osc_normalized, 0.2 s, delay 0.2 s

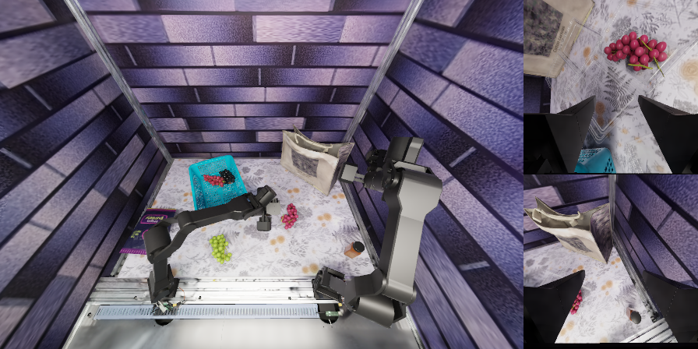R 281 -414 369, 64 -25 -73, -37 -93 0, 86. L 307 -105 104, 43 -41 -80, -88 0 -47, 61. Camera -52 -69 795, 64 0 -77, 1 -100 0

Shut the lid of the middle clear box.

[0.000, 0.000, 0.000, 0.000, 0.000, 0.000, -1.00, 0.053, 0.151, 0.016, 0.195, -0.219, -0.219, -0.43]
